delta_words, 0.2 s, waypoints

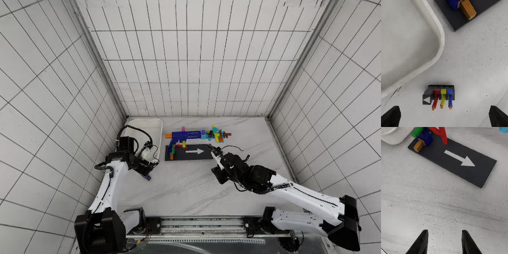R 125 696 330, -41 73 54, 83 5 56, 35. L -241 746 375, 17 92 37, 86 4 -51, 88. Camera 893, 0 76 65, 100 0 0

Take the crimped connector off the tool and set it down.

R right 48 up 1 near 1 tipnear 2 cw 2 tipright 2 open 1 L left 14 down 34 tipnear 1 cw 1 tipleft 1 close 1
